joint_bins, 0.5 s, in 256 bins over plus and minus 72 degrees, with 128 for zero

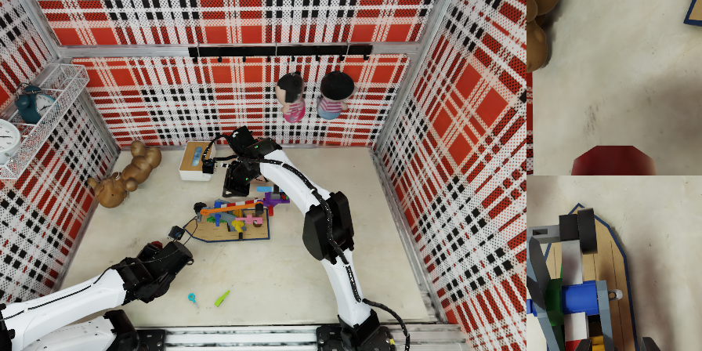R joints 35 127 123 -62 -25 -47, 391 48 179, 8 56 -83, 100 -7 5, 29. L joints -46 59 25 -36 -51 -8, 226 257 103, 72 37 -59, -17 -73 -67, 40. Camera -133 -64 879, 64 0 -77, -1 -100 -1

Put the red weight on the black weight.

128 128 128 128 128 128 78 122 135 126 145 123 134 0
